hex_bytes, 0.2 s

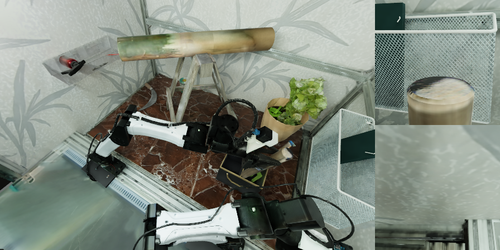R 329 550 20, 75 58 -30, -46 14 -88, 46. L 264 444 231, 96 6 -28, -28 7 -96, 34. Camera 782, 0 78 62, 100 0 0

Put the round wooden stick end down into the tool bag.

8008008008008008007F07397FD83C7DC844812FFF
